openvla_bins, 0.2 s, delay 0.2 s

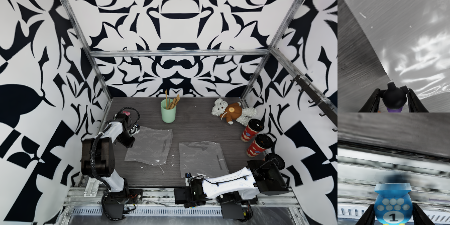R 120 457 743, 1 62 78, 98 -14 10, 47. L -258 205 918, 0 60 80, 84 44 -33, 36. Camera 895, 0 -62 -78

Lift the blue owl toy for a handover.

128 128 128 128 128 128 110 117 121 135 129 126 126 69
